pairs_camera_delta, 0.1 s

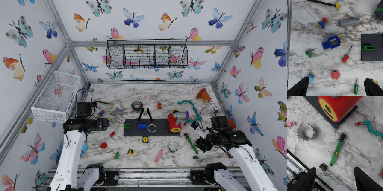R 313 250 752, -24 33 91, 71 -58 40, 72. L -259 163 760, 2 18 98, 100 -2 -1, 92. Camera 881, 0 -63 -77

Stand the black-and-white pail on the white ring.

R: position x=-30 y=+21 z=+13 rotation rx=-1.0 ry=-6.3 rz=-10.9 grip=-1 | L: rotation rx=+0.0 ry=-0.1 rz=+0.0
